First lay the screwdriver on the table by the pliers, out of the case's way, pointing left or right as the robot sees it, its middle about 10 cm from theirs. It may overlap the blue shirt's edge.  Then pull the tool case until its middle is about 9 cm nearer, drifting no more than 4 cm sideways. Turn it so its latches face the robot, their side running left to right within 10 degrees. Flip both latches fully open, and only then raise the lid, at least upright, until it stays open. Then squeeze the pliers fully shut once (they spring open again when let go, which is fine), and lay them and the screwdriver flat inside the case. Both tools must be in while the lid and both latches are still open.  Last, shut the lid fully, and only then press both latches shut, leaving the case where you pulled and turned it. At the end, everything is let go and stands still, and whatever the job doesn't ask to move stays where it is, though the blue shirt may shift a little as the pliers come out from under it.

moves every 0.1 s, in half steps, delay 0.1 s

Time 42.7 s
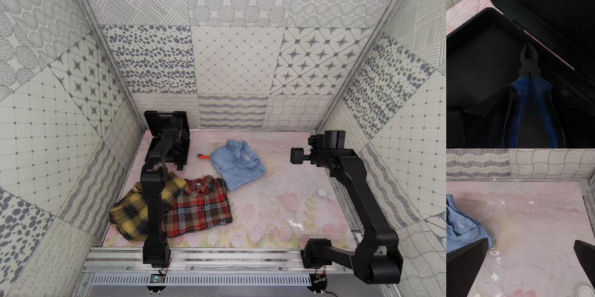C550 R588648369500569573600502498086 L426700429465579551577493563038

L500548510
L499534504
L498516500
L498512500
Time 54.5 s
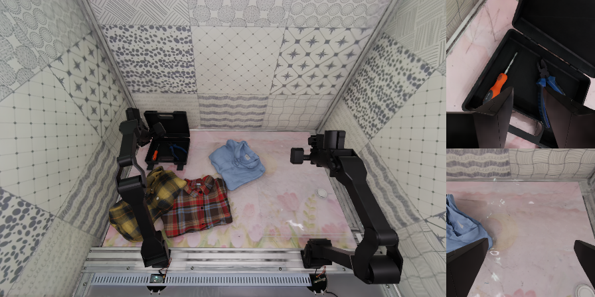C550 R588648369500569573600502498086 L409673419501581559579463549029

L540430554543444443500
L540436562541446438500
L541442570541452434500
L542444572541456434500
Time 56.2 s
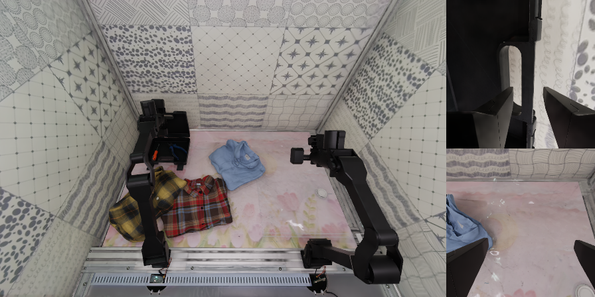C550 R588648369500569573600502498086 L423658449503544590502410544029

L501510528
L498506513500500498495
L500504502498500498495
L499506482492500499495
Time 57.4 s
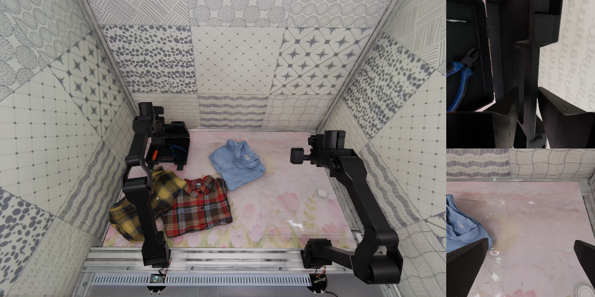C550 R588648369500569573600502498086 L422666427503570571503428570018

L497556427476500500500
L498564433474500501495
L498568435472500501495
L498572445466500502495
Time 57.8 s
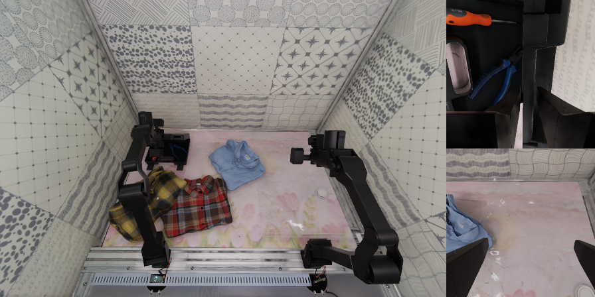C550 R588648369500569573600502498086 L421678414502581558503442581011

L497574452462500501495
L499572460458500502495
L500570465456500502495
L499566474458500502495
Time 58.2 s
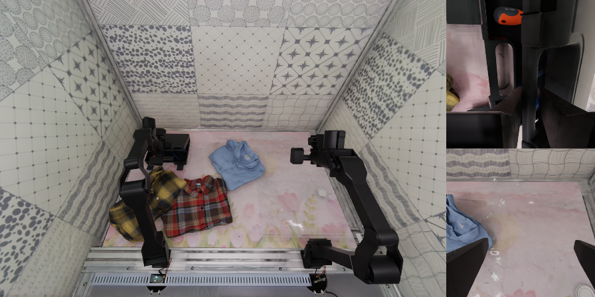C550 R588648369500569573600502498086 L421690405501594535504465594012

L500560480460500501509
L499548486467500500500
L501534494478500500500
L500520498490500500500
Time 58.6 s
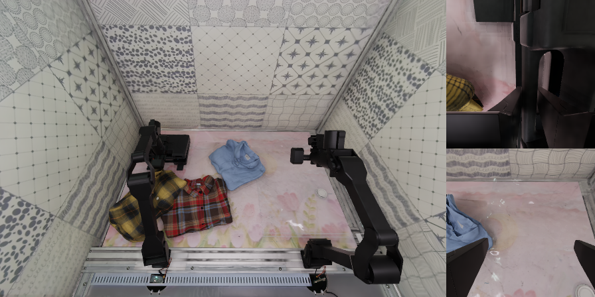C550 R588648369500569573600502498086 L421702402501599511504489599013

L500508500
L500502500500500500515
L500500500500500500515
L500500500500500500508
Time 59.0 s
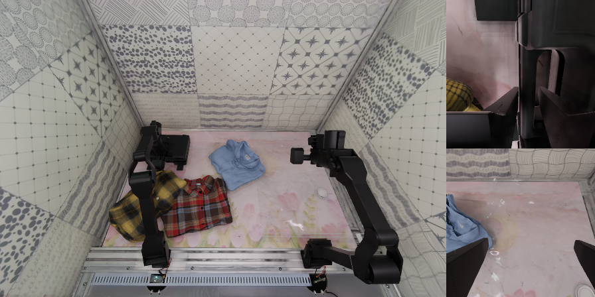C550 R588648369500569573600502498086 L421703402501600510504490599030

hold
hold
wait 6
L501480496
L501460492
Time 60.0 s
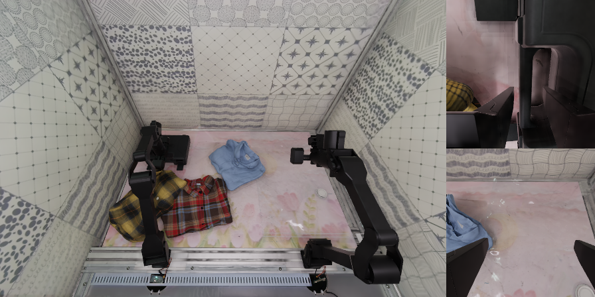C550 R588648369500569573600502498086 L421702402501599510504490599028

L490450488507520503495
L481452483511542506495
L470476483514564512500
L467494484515576516500
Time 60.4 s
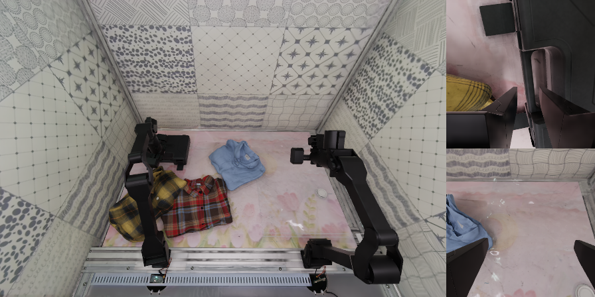C550 R588648369500569573600502498086 L417693399500599516528485595022

L463506484515582518494
L461506487518582519494
L461504487518582523493
L461504485519580525500
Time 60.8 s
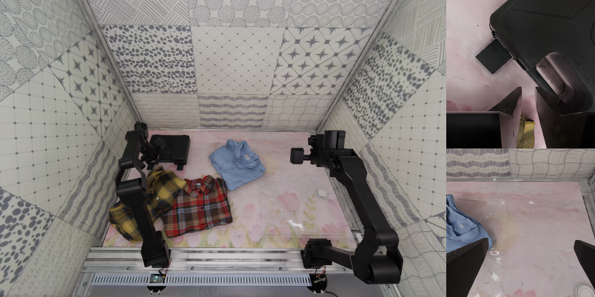C550 R588648369500569573600502498086 L410694396500596528577482561016

L465504484517576527494
L469508485515570528500
L468516481515566528495
L465526474515566528500
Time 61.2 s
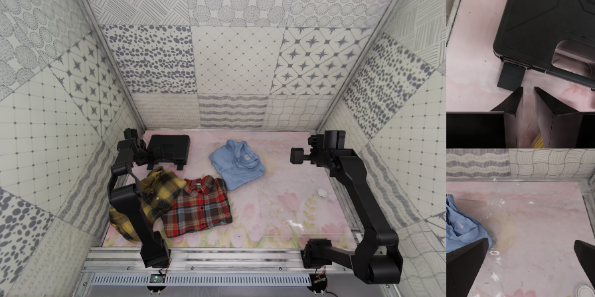C550 R588648369500569573600502498086 L403696393500592538599494514005

L475538472509540517494
L487542474503514508500
L499526484
L499508494
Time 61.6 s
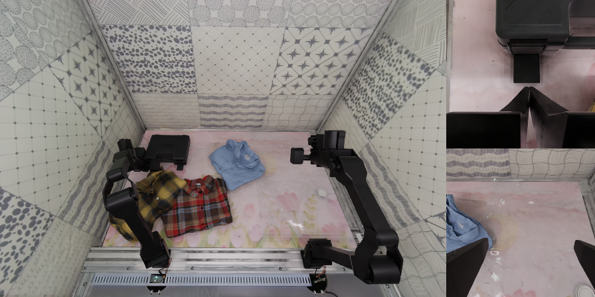C550 R588648369500569573600502498086 L400703388501591542600501496000

hold
hold
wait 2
L500526500
L500556498
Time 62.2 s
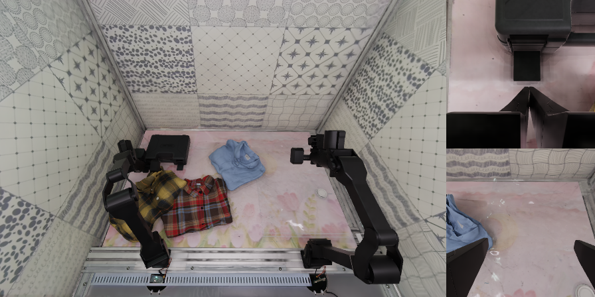C550 R588648369500569573600502498086 L399703388501590543600501496000

L502556498
L500536502
L499516508
L501510508
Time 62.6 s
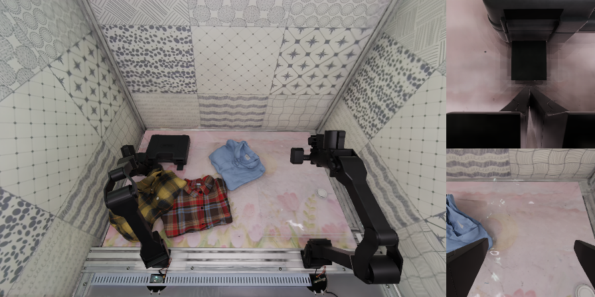C550 R588648369500569573600502498086 L399712388501591542600501496000

L499504508
L500500510
L499492508
L502486502
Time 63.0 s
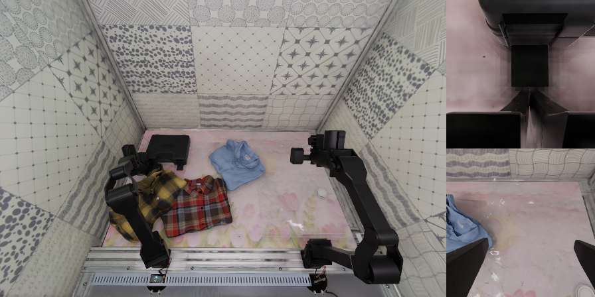C550 R588648369500569573600502498086 L399712389501591542600501496000

L501480504
L499476508
L500474512
L503474514
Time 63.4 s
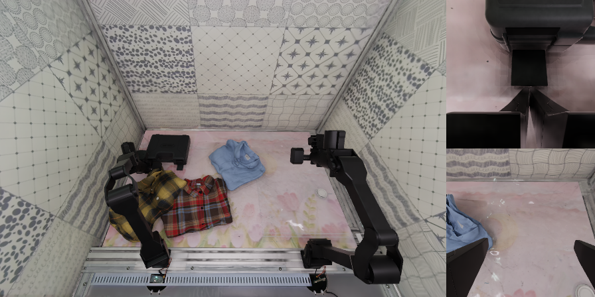C550 R588648369500569573600502498086 L399708391501591542600501496000

L501476518
L502478522
L500484524
L500488524
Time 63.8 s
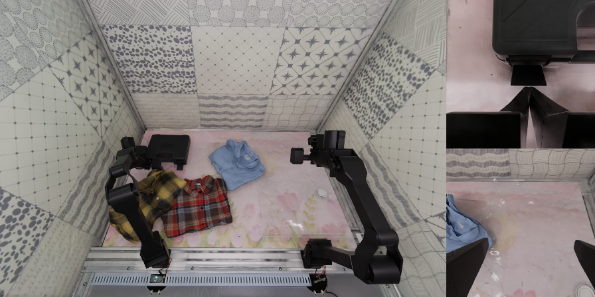C550 R588648369500569573600502498086 L399703395501591542600501496000

L502492522
L502496520
L501498516
L500498512
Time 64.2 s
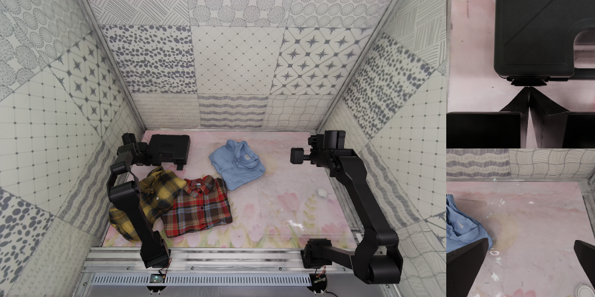C550 R588648369500569573600502498086 L400702399501591542600501496000

L501500508
L501504504
L510492486
L517478470
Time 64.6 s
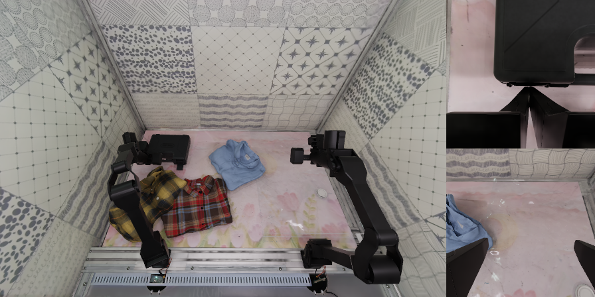C550 R588648369500569573600502498086 L400702399501591542600501496000

L560466473
L598462482
L623480484500500498500
L624498479
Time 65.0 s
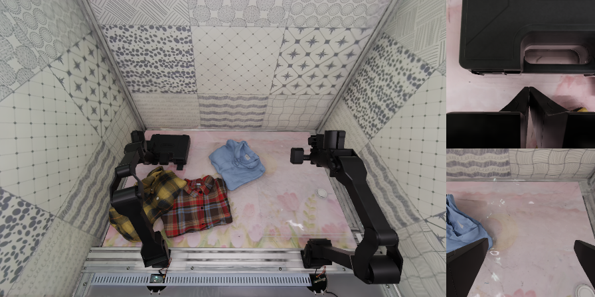C550 R588648369500569573600502498086 L417695395501590543600501495000

L619518470
L616526465
L583534464
L551534468
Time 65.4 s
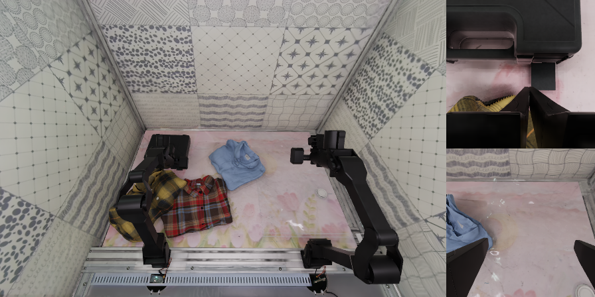C550 R588648369500569573600502498086 L439700388501591542600501496000

L517520483
L505506495
hold
hold
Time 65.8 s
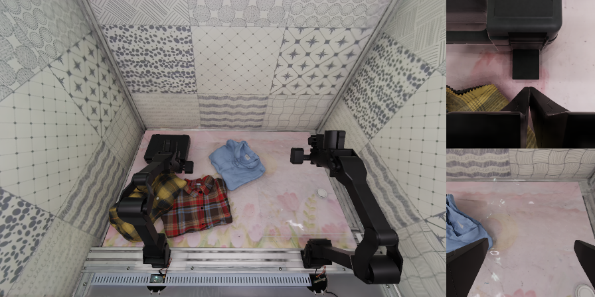C550 R588648369500569573600502498086 L441702386501591542600501496000

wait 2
L498526500500502498500
L496554501500504498500
L498554500
L500536502
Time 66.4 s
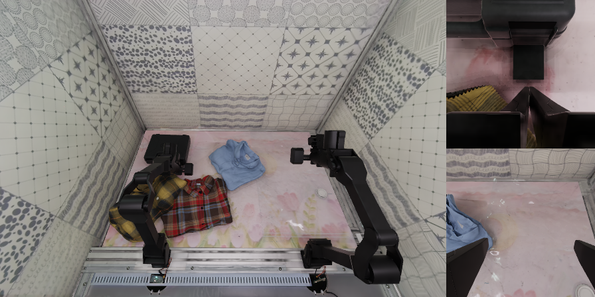C550 R588648369500569573600502498086 L440710386502591542600500495000

L503518506
L501510508
L501504508
L499500508
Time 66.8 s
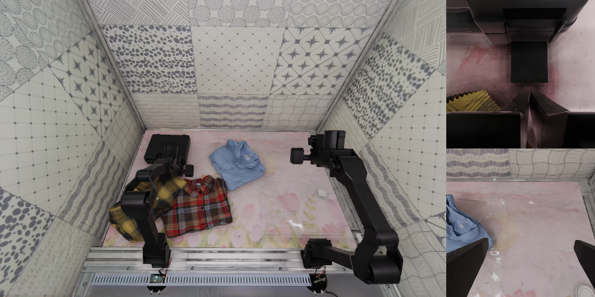C550 R588648369500569573600502498086 L441712388502591542600500495000

L499494506
L500488502
L501480506
L501476508
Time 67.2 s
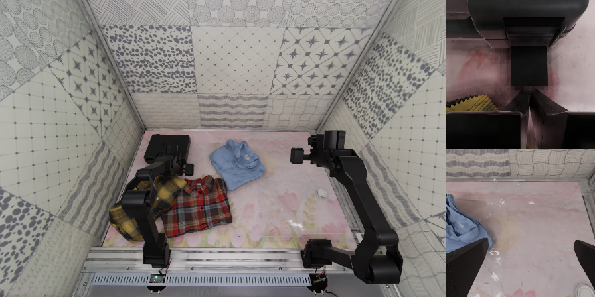C550 R588648369500569573600502498086 L441710388502591542600500495000

L500474512
L501474514
L501476518
L500480520
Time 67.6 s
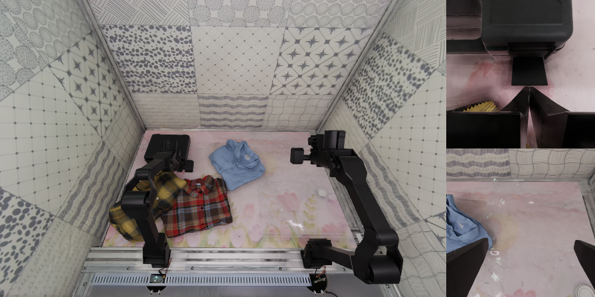C550 R588648369500569573600502498086 L441705391502591542600500495000

L500486522
L502488524
L502490522
L502496520
